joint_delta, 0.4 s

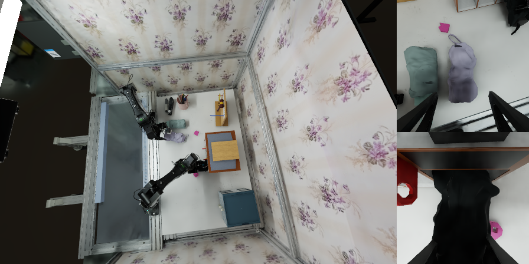R joints 38 107 64 -26 16 37, 342 -91 42, 45 -1 -89, -3 -100 0, 52. L joints -68 45 29 -51 -26 -47, 134 174 101, 55 -16 -82, -27 -96 1, 86. Camera 352 -168 1279, 3 27 -96, 99 -11 0

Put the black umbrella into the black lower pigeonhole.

R501500501492500501518 L500500500500500500501
